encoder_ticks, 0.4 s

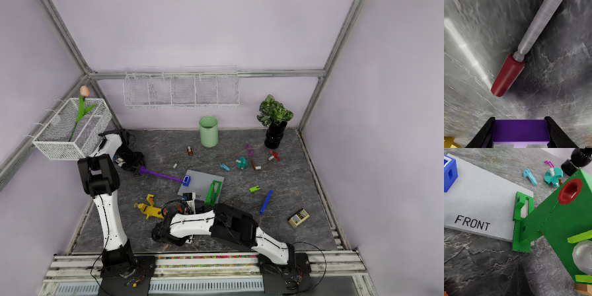R joints 78 132 96 -77 56 87, 208 23 62, 77 -38 -51, -16 -89 42, 0. L joints 11 137 117 -77 12 -62, 432 361 32, -9 -24 -97, 96 -27 -2, 50. Camera -117 -55 878, 63 -1 -77, -2 -100 0
2939,3546,3136,1175,2686,3038,0,2178,3608,3381,1166,2183,1346,50

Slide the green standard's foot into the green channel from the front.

2915,3583,3112,1182,2728,3062,0,2182,3604,3377,1170,2186,1342,39
